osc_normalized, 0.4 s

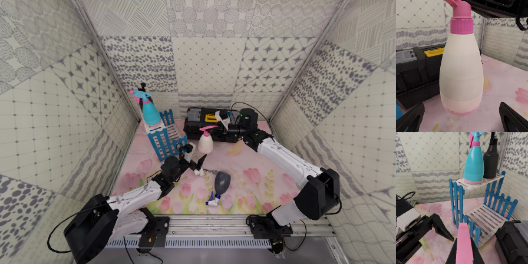R 357 8 332, 17 97 -16, 98 -18 -2, 10. L 304 60 216, 76 -65 -9, -65 -76 0, 92. Camera -46 61 801, 64 0 -77, 0 -100 0

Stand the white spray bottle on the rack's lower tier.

[-0.004, -0.004, -0.003, -0.003, -0.009, 0.005, 0.90, 0.133, -0.125, -0.011, 0.001, -0.005, -0.007, -1.00]
